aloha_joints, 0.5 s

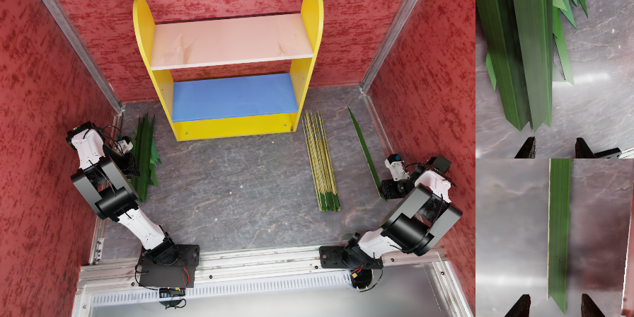R joints -44 85 48 -41 -17 -50, 229 -466 50, 33 6 -94, 13 -99 -1, 37. L joints 37 104 84 -80 13 32, 257 449 105, -2 -28 -96, 10 -95 28, 30. Camera -150 47 968, 48 3 -88, 1 -100 -2
[0.642, 1.823, 1.463, -1.394, 0.228, 0.562, 0.34, -0.770, 1.490, 0.838, -0.717, -0.293, -0.873, 0.42]

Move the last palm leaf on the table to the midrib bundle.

[0.608, 1.778, 1.413, -1.369, 0.224, 0.484, 0.34, -0.770, 1.507, 0.805, -0.664, -0.282, -0.858, 0.43]
